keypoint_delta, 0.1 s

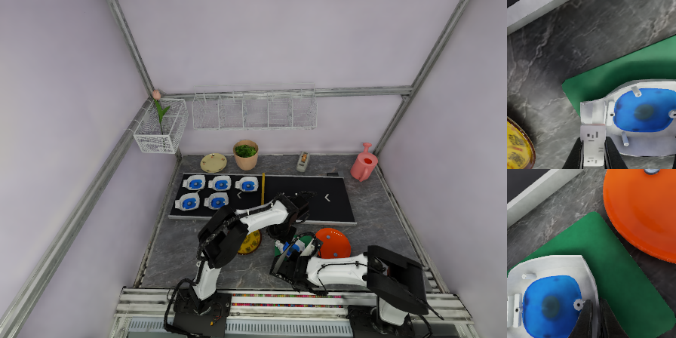R 169 871 277, 22 74 64, 80 24 -56, 8. L 82 838 331, -2 100 -3, 88 0 -47, 18. Camera 894, -2 76 65, 100 3 0

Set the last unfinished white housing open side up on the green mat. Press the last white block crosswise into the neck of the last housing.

R500500500506502496494498504 L504497501488500512519500496
